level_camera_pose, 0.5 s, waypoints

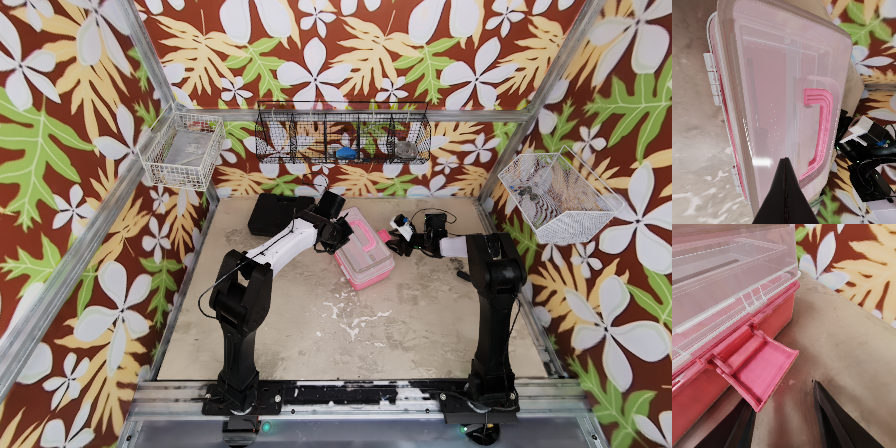R 201 842 613, -77 47 42, 48 0 88, 50. L 36 735 530, 44 82 36, 75 -56 36, 1. Camera 878, 0 78 63, 100 0 0
R550711403423547542548500588050 L509684382544582536575444536001

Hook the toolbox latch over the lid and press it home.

R553708406422548540547502588050 L507690379540587530578451540002
